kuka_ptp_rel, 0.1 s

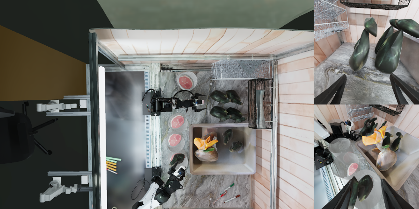R joints 43 48 65 -53 -7 -7, 173 -117 302, 50 64 -58, 80 -60 2, 59. L joints 0 91 13 66 -3 -3, 372 310 105, 98 4 -20, 5 -100 4, 95. Camera 44 358 2020, -1 -3 -100, 100 -2 -1

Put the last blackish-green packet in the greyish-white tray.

R: PTP_REL {A1 2.66, A2 -1.24, A3 -0.46, A4 -0.82, A5 1.80, A6 1.58}
R: GRIP(59.7)
L: GRIP(94.8)
